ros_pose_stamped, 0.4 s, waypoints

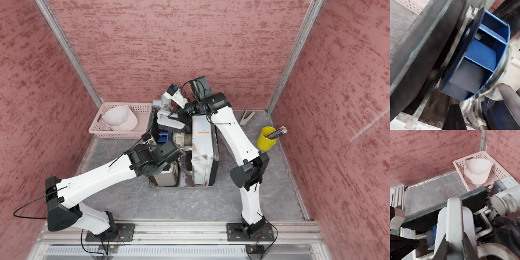R 382 34 348, 19 83 -53, 94 -31 -16, 15. L 258 78 224, 65 7 -76, 40 -87 27, 0. Camera -121 -68 885, 62 0 -79, 0 -100 0
right_pose: {position: {x: 0.3817, y: 0.0345, z: 0.3475}, orientation: {x: -0.733, y: -0.479, z: -0.347, w: 0.337}}
right_gripper: {position: 0.0155}
left_pose: {position: {x: 0.2579, y: 0.0777, z: 0.2239}, orientation: {x: 0.905, y: 0.245, z: 0.344, w: 0.057}}
left_gripper: {position: 0.0000}

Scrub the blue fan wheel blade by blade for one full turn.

right_pose: {position: {x: 0.3825, y: 0.0347, z: 0.3353}, orientation: {x: -0.736, y: -0.485, z: -0.333, w: 0.336}}
right_gripper: {position: 0.0000}
left_pose: {position: {x: 0.2579, y: 0.0780, z: 0.2236}, orientation: {x: 0.905, y: 0.245, z: 0.344, w: 0.057}}
